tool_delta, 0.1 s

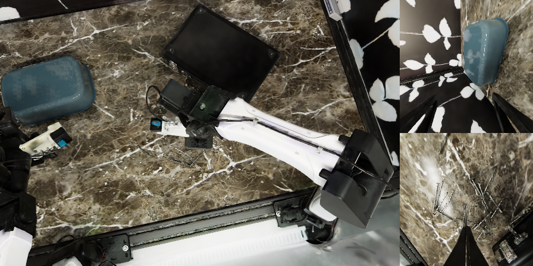R -6 674 131, -13 99 0, 5 0 100, 2. L -415 592 133, -28 45 85, 13 90 -43, 92. Camera 747, 1 98 19, 100 -1 0

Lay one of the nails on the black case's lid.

R487539472498500512498 L500500500500500500501
